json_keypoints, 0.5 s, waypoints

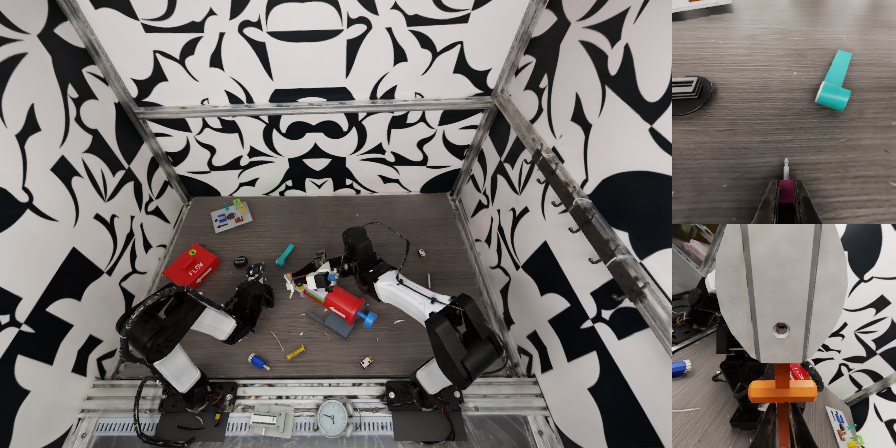R 226 30 252, -19 98 -11, 73 22 64, 7. L 332 174 15, 85 -2 -53, -1 -100 2, 10. Camera -133 -87 921, 62 1 -78, 0 -100 -2
{"right": {"points": [248.7, -87.1, 265.6, 215.7, 26.9, 243.6, 235.6, 32.8, 261.1]}, "left": {"points": [230.4, 176.5, 78.4, 332.0, 159.7, 15.0, 332.2, 189.2, 14.5]}}

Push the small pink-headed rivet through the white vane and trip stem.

{"right": {"points": [248.1, -87.4, 266.3, 217.8, 27.5, 246.5, 232.4, 31.8, 259.4]}, "left": {"points": [223.9, 186.8, 117.7, 321.0, 164.6, 50.0, 323.2, 184.4, 49.5]}}
